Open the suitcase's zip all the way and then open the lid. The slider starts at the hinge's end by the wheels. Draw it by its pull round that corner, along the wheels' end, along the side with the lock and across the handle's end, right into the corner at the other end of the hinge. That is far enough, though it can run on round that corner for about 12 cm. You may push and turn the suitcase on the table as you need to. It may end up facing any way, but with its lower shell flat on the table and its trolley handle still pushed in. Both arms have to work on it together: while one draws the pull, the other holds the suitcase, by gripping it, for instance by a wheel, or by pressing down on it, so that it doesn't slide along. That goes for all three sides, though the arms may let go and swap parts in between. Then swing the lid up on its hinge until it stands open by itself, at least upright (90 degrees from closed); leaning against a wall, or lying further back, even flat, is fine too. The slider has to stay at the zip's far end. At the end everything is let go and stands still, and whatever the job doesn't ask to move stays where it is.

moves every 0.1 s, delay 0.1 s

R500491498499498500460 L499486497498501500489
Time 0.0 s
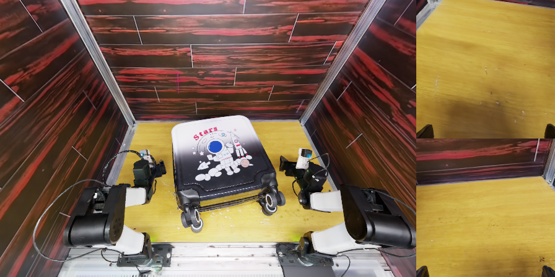C553 R599678355503527596600507495093 L426687354484549586598496521094

R500482497499497499460 L498472494496502501489
R500466495498494498460 L497448490495505501494
R500455496498492497466 L495430489494507502500
R499453495496491497476 L502434475489510503500
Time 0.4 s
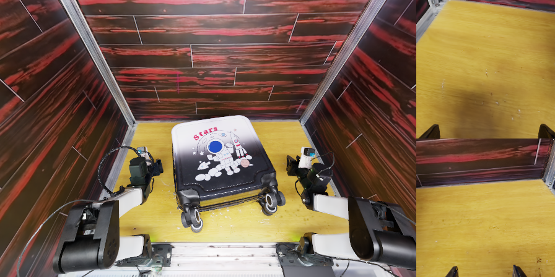C553 R599671353501527596600507497037 L425676352484550585598497520084

R497460493493490497492 L511449461483512503500
R495468490489489498500 L524473444478515502500
R495470489488488498500 L531487434477517502500
R492467487489487498500 L537493428478518501500
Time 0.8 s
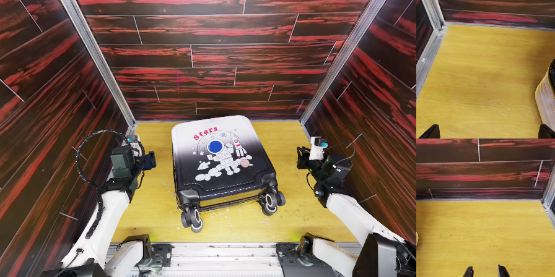C553 R600653352495527596600503504021 L427654344491554584599501511084

R489465486490486497500 L541492427480519501500
R482465483491484497500 L541489428482518502500
R477466481491483497500 L539487428483518502500
R468472478492481498500 L537487427484516502500
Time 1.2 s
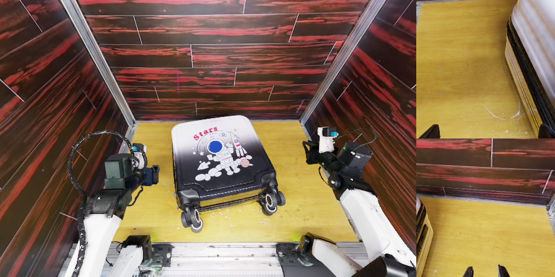C553 R599640350486533593599500515021 L440648324505566575600502492084

R461477476492480498500 L533487427484515503500
R462487477493482498500 L523490437486510503500
R465492480495484499500 L512494449487504503500
R469494483496486499500 L504497459489499503500
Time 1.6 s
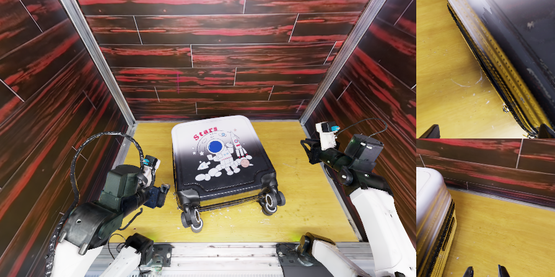C553 R590632344472539588595500530021 L455642305522573565595501467084

R472492485498487499500 L502494463491497503500
R472488486499488499500 L504493468491494501500
R472486486501488499500 L504494473491490500500
R472486486501488499500 L503496477490486499500
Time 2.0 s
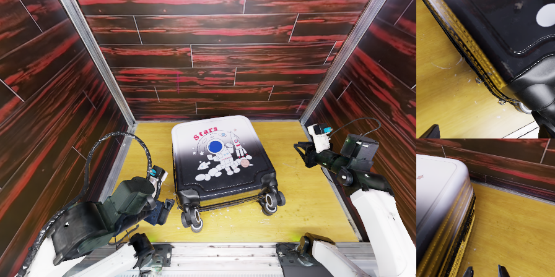C553 R582633341463543582591501541021 L462640292527580554591498458084

R473487487501488499500 L504496478490484498500
R466486484501486498500 L507498483488478494500
R458485481500483498500 L511502486485472491500
R453484478500481498500 L513506490483468490500
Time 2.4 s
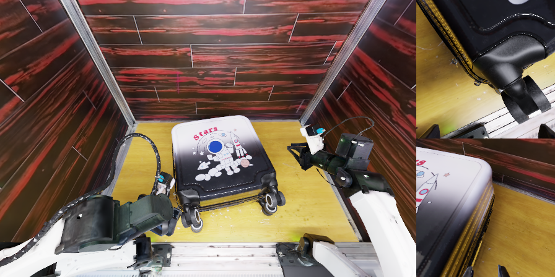C553 R573632337454545576586501551021 L468640284525586545593491465084

R454485478500482498500 L517506489481469488500
R456487478499482498500 L521506486480471486500
R457489478499483498500 L524505484480471484500
R466489483499486498500 L522503486483476486500
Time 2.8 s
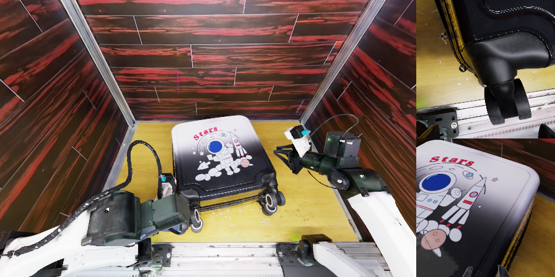C553 R558629330439546564573501568021 L474643282521591536598479496084

R474492487499490498500 L519501488486480488500
R487494494500495498500 L511498493491487491500
R494495497 L505496495494492494500
R499495499 L501496497497496496500
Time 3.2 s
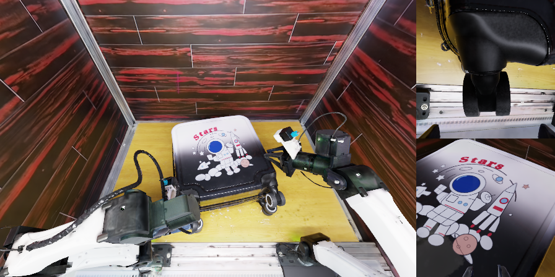C553 R549628326433548556565502576021 L480646279524593528594471516084

R500494499 L498496498498497498500
R499494499 L498496498
R499494499 L497496499
R499494500 L497496499
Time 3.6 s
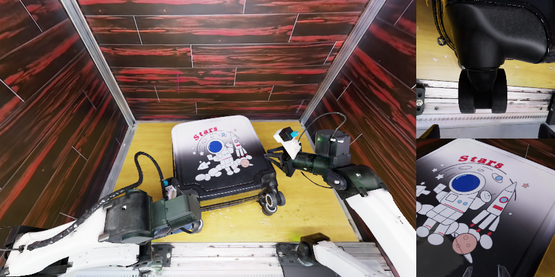C553 R549628326433548556565501576021 L481646278525593526593469519084

R500496500 L496497500
L496499499
L497500499
hold
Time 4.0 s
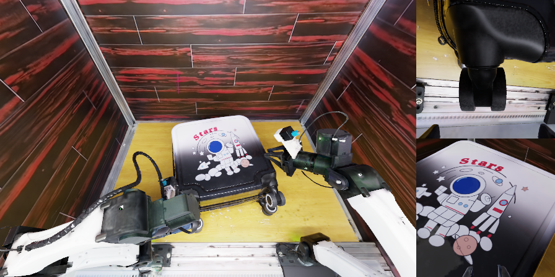C553 R549626326433548557565500576021 L480645278525593526593469520084

hold
hold
hold
hold
R503503491495505498540 L502506502503500502500
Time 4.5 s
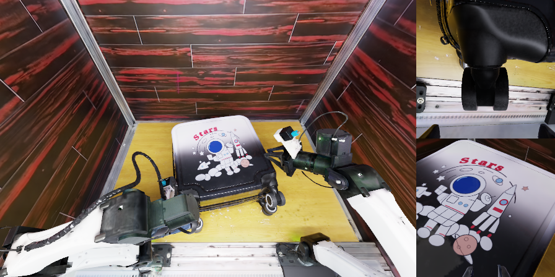C553 R549626326433548557565500576021 L480645278525593526593469520084

R507508482491510496540 L503512503506499505500
R513514468484517492540 L504519505509498508500
R520517458479524490523 L504524508511496510500
R526522453474529488513 L504525511512495510500
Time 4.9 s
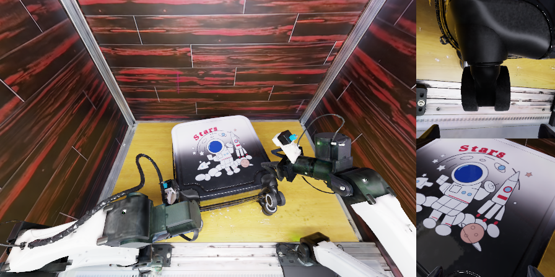C553 R550628320439556557569502572075 L480647277522593529594472518084

R531528453472533487500 L504525513513494509500
R535533453470536485500 L504524513514494509500
R538534453470537484500 L504523512514495509500
R538541457475538484500 L503517511512496507500
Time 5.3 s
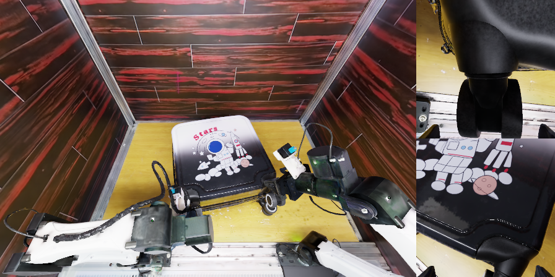C553 R553633304458575551583509555082 L482655279511592538596481519084

R538548461481537484500 L501513511510496505500
R530555477491530487500 L499508509508497503500
R525554492501524490500 L498505507506498503500
R518542507505518494500 L498505505505499503500
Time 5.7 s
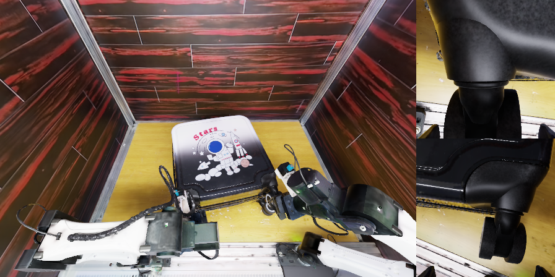C553 R559647291482589542594503533082 L483658280507589544596482521084

R509528516507513499500 L497505505504500503500
R502516519506509502500 L497505504504500503500
R500513517505506502500 L497505504503500504500
R499509512504504501500 L497504503503500503500
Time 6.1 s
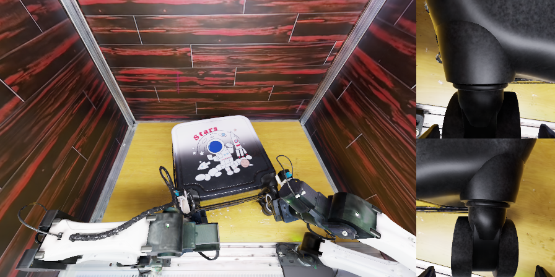C553 R562656293489588546597500523082 L483658281507589546596482521084

R500506508503502500500 L498502502
R501504505503502499500 L498501501
R503505504
R504505504502502498500
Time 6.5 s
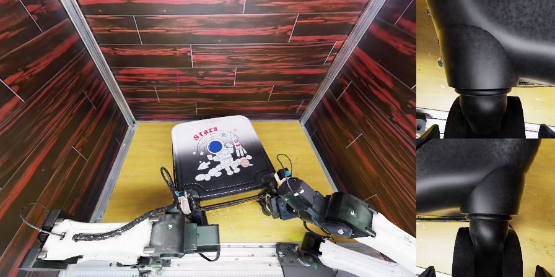C553 R561657295488587548598502522082 L483659281505588548596484521084

R505505504501502498500
R504504503
R503502502
hold
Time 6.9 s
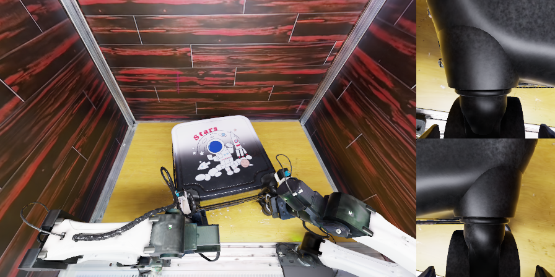C553 R561658295489587548598500521082 L483659281505588548596483521084

hold
hold
hold
R500500500500500500460 L499500500499500500460
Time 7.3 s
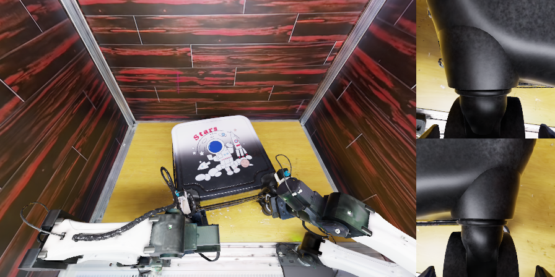C553 R562658296490587549598500521082 L483659281505588548596483521084

R500500499500500500460 L499500500499500500460
R500500499500500500460 L500500500499500500460
R502500499500501499460 L500500500500500500460
R502500500500501499460 L500500499500500500460
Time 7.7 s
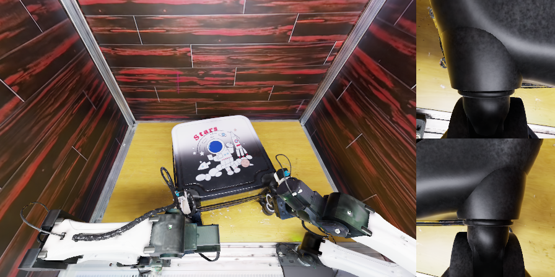C553 R561658296489587549598501521051 L483659281505588548596483521054

R503500500500501499460 L500500500500500500460
R503500500
R502500499
R499496505502502500490 L497497506503501502490
R497492511505505501490 L494494513505502503490
R497493508504508502490 L491492518507504503490
R495494504502511502490 L487491523508505503490
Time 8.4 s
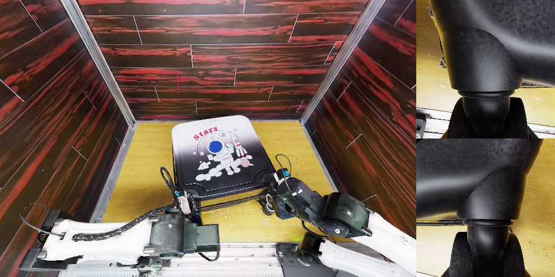C553 R561658296489587549598500521051 L483659282505588547596484520054

R490495498501516505490 L481490526514507502490
R486495492500519509490 L476489528520508501490
R484495488500521509490 L473489528523510504490
R483495486500522508490 L472489529524510508490
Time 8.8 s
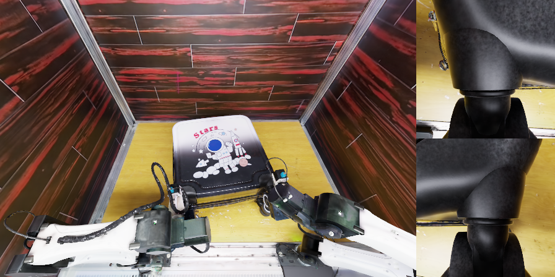C553 R557658295492586550599501515051 L478659285510585551597480514052

R482495486499522505490 L475491527523514512490
R482495487499521504490 L478493525522517515490
R481496486499521505490 L483493525512522515490
R480497486499520505490 L488494524502527515490
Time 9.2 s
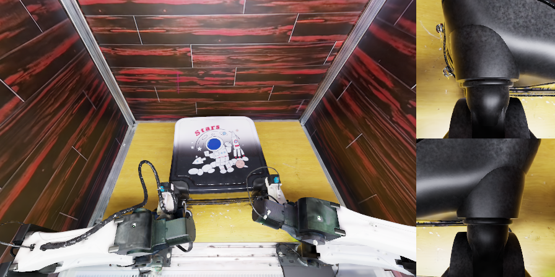C553 R549658290498586551600501503051 L469658290511577562599484502051

R479497487499520505490 L490492525496529514490
R480497486498520504490 L496491525494530511490
R480498485497519505490 L501488528495530503490
R478499483496518506490 L503485531496531496490
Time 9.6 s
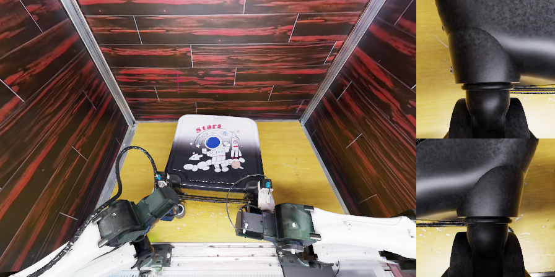C553 R540659287503585553599503490051 L460659297509584554599496489051

R477499483491517508490 L504483535502530491490
R475500482486516509490 L503481538509529489490
R474500482482516510490 L502480540517528487490
R473500482481516511490 L500479541523527486490
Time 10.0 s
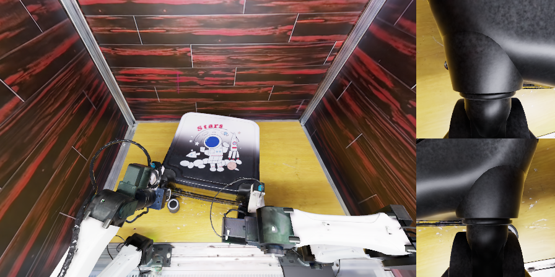C553 R531658284504587549597508479051 L454659303521588543597488478051

R472500482480516510490 L499480544527525487490
R471500482479517509490 L497480545529524489490
R470500484479517509490 L496480548531523491490
R468500485479517510490 L495480549531522492490
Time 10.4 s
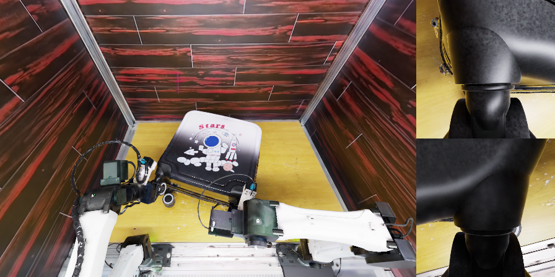C553 R521658282503593536593510466051 L447658311536579549592479466051

R472500490480517509490 L498479550532520492490
R476500493481516508490 L499478550533519492490
R484500500482515506490 L502477550533516491490
R490500504483515505490 L504476548532514491490
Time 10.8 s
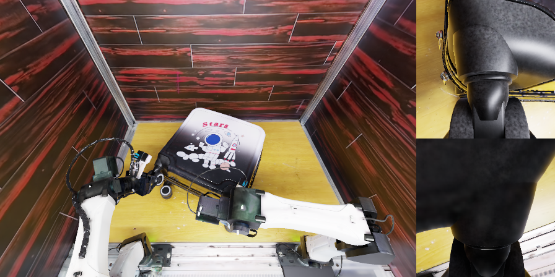C553 R514658283501597526589511456051 L444658321546569556587478456051

R497500509487513503490 L507476547531512491490
R502500513492513500490 L508478545529509492490
R508500516495511498490 L511479542526506491490
R514500519496509497490 L513481540524504491490
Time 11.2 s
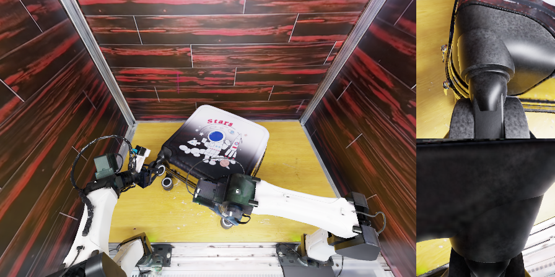C553 R511658287497598518585512448051 L444658331554554564583478448051

R521500523497507497490 L517483538519503492490
R526500526498506496490 L520485537515502494490
R529499530503506494490 L522486536511501496490
R532498533508507491490 L523487535509501497490
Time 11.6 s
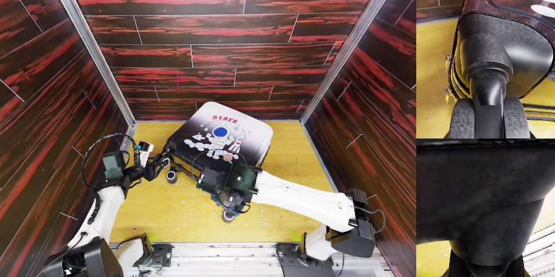C553 R514658294498599516583511445051 L448658340557544569581480445051

R532497534513507490490 L524488534508501498490
R532496536517507490490 L524488534507501498490
R530497533518507490490 L522490531505501498490
R526497529517506490490 L520492528504502498490
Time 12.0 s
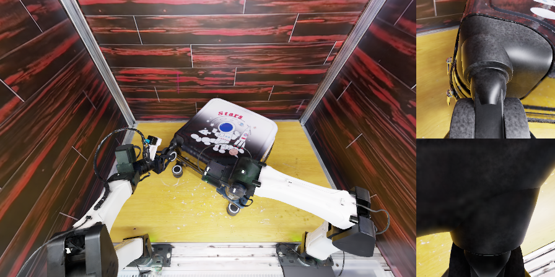C553 R519658301504597524582511443051 L455658348558542570581481445050

R518500520513505491490 L516498522501502498490
R511503512510503493490 L514503517499502499490
R509503508507502494490 L511503512
R508503505504502495490 L508503508
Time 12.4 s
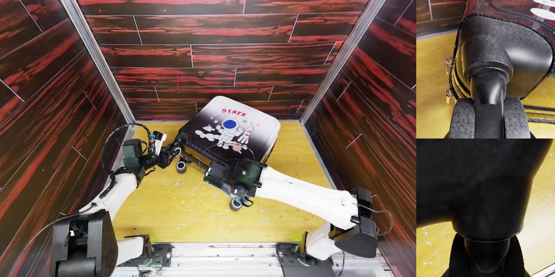C553 R522658305509594534581513442051 L458658353559541569580480444050

R507503503502501496490 L507502506
R506503503501501496490 L507502505
R506503503501501496490 L507502505
R506503503501501496490 L507502505
R506503503501501496490 L507503505
R506503503501501496490 L507502506
R506503502501501496490 L507502505
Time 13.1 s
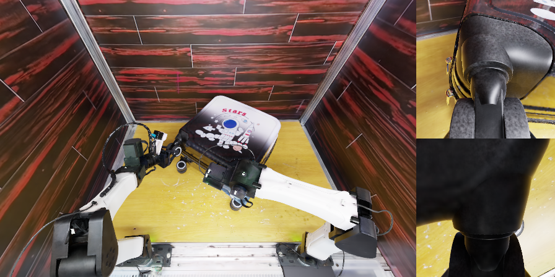C553 R523658306510593536580513442051 L459658354559541569580480444050

R505503501 L506502504
R504503500 L505502503
R503503500 L504503502
R503502499 L503503502
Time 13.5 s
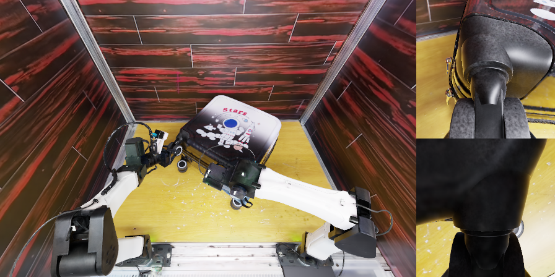C553 R523658307512592538580513442051 L460658355559541569580480444050

R502502498 L502502501
R502502498 L502503500
R502502497 L502503500
R502502497 L501503500
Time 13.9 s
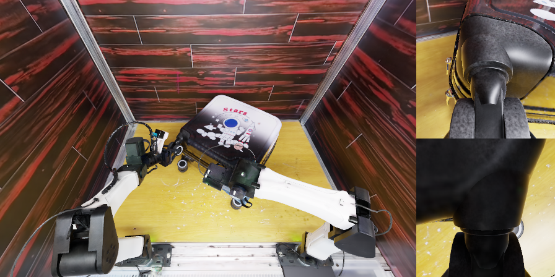C553 R524658307513592538580513442051 L460658355559541569580480444050

R502502497 L501503499
R501502497 L501503500
R501502497 L501503500
R501502497 L501503500
R501502497 L501503500
R501502497 L501503500
R501499498499500500523 L499500498500500500518
R500496499500500500523 L497498497500500500518
R500485494500499505521 L486494487501501500516
R494471488500497515500 L473484478505502500500
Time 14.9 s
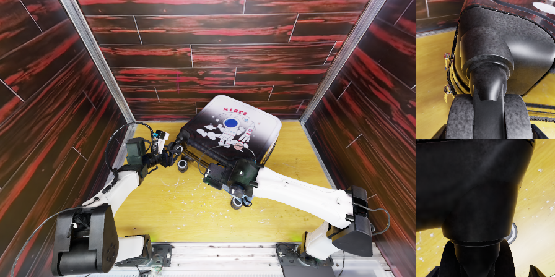C553 R526659307518591537580508441072 L460660355559543568580478444067

R491457492498487519500 L461491484514510500500
R492446497496477521500 L456500493523518500500
R493451512492465512500 L462517512529523499500
R492461524491455504500 L470526523533526498500
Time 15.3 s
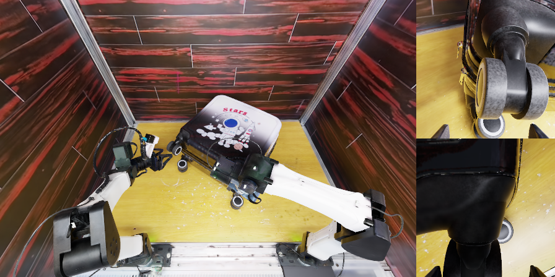C553 R529651309510593536584512447073 L448664352563540566577478440067

R490472531491447499500 L499515532536530494500
R490481533491442497500 L514499541540530490500
R492483534493439498500 L517484537537525490500
R494480536495437500500 L517478528532521491500
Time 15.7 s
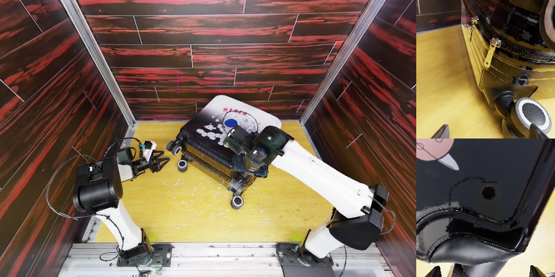C553 R534645322506596528598500482073 L445682363579522557561480423067

R497481537497436503500 L510469513525514495500
R499484538498436504500 L502467505520509498500
R492493524497450505500 L498469498515506500500
R483499511497463506500 L497475498512505501500
